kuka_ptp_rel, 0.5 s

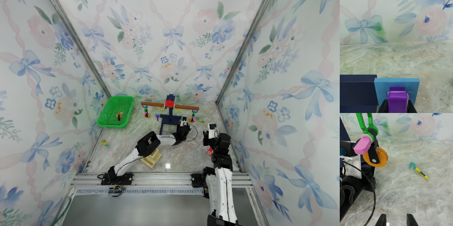R joints -12 29 32 -29 -20 -9, 249 -300 223, 89 15 -43, 16 -99 -1, 22. L joints -59 150 106 31 -51 -10, 446 -175 84, 98 -12 -16, -12 -99 0, 19. Camera -121 -56 898, 63 0 -78, 0 -100 0

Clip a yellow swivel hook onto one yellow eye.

R: PTP_REL {A1 2.78, A2 25.91, A3 4.19, A4 12.02, A5 6.07, A6 37.67}
R: GRIP(22.8)
L: PTP_REL {A1 -1.66, A2 -8.80, A3 -6.94, A4 -11.37, A5 -0.58, A6 -7.60}
L: GRIP(43.6)
